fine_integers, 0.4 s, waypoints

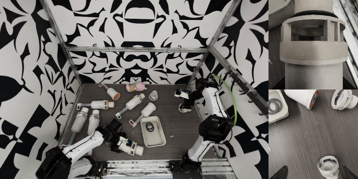R 375 -328 206, 20 38 -91, 95 -30 8, 80. L 125 96 66, -14 -54 -83, -93 35 -8, 71. Camera -91 66 900, 65 -5 -76, -3 -100 4
37539,-32825,20648,-23224,-17319,-5845,7966,12482,9617,6592,14833,-21920,5424,7145

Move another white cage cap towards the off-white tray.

38208,-38099,17661,-22825,-19091,-3224,7990,12427,10155,3991,15065,-22255,5190,5736
